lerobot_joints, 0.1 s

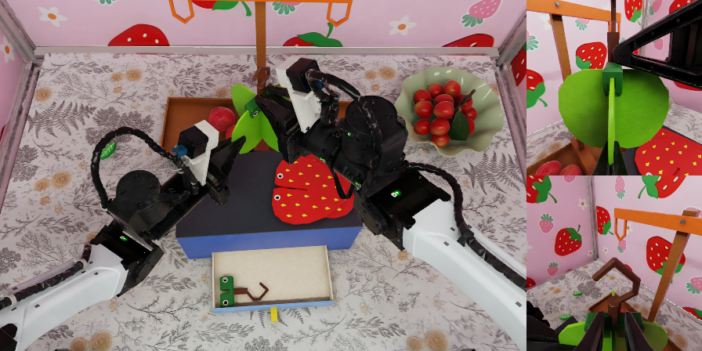R joints 34 86 65 13 -12 -2, 383 -8 330, 69 71 -13, 72 -70 1, 21. L joints -33 84 37 48 11 0, 354 43 254, 73 -68 2, -68 -73 0, 3. Camera 5 -6 867, 43 1 -90, 0 -100 -1
{"right_j1.pos": 33.8, "right_j2.pos": 85.5, "right_j3.pos": 65.0, "right_j4.pos": 12.9, "right_j5.pos": -12.0, "right_j6.pos": -2.3, "right_grip.pos": 22, "left_j1.pos": -32.9, "left_j2.pos": 84.1, "left_j3.pos": 36.8, "left_j4.pos": 48.0, "left_j5.pos": 10.7, "left_j6.pos": 0.2, "left_grip.pos": 3}

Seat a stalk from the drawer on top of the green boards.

{"right_j1.pos": 32.1, "right_j2.pos": 76.6, "right_j3.pos": 59.7, "right_j4.pos": 10.0, "right_j5.pos": -13.4, "right_j6.pos": -2.5, "right_grip.pos": 21, "left_j1.pos": -32.9, "left_j2.pos": 84.2, "left_j3.pos": 36.7, "left_j4.pos": 48.5, "left_j5.pos": 11.4, "left_j6.pos": 0.2, "left_grip.pos": 0}
